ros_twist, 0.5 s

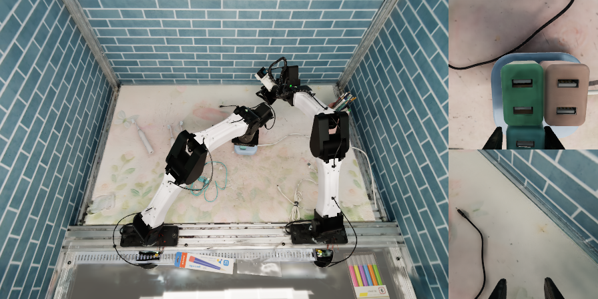R 598 -135 113, 59 53 -61, 74 -66 14, 33. L 363 -48 68, 28 -1 -96, -11 -99 -3, 37. Camera -157 50 930, 49 -2 -87, -2 -100 1

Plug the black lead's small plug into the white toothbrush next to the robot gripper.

right_twist: {linear: {x: -0.006, y: 0.067, z: -0.024}, angular: {x: 0.11, y: 0.02, z: 0.12}}
right_gripper: {position: 0.032}
left_twist: {linear: {x: -0.008, y: 0.002, z: 0.078}, angular: {x: 0.00, y: 0.00, z: 0.00}}
left_gripper: {position: 0.037}
